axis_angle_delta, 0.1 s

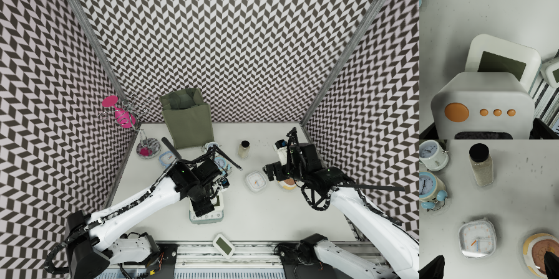R 293 -208 192, 60 20 -78, 30 -95 -1, 92. L 165 95 158, 8 -18 -98, -94 -35 -1, 83. Camera -42 65 794, 63 1 -78, 0 -100 -1

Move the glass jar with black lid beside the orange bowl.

right rotation: 0.34 -0.94 -0.01 0.1; gripper: 9.3
left position: 0.0 -0.3 -0.2; rotation: -0.50 0.72 -0.48 0.7; gripper: 8.3
